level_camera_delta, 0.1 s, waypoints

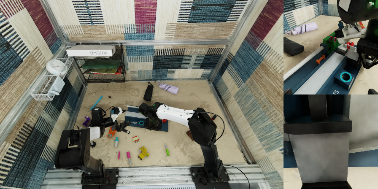R 67 827 373, 1 100 2, 98 0 -18, 28. L -108 738 415, 89 22 41, 42 2 -91, 89. Camera 863, -1 78 63, 100 1 0

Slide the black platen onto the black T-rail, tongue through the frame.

R493499494497497504501 L500499500500499500500
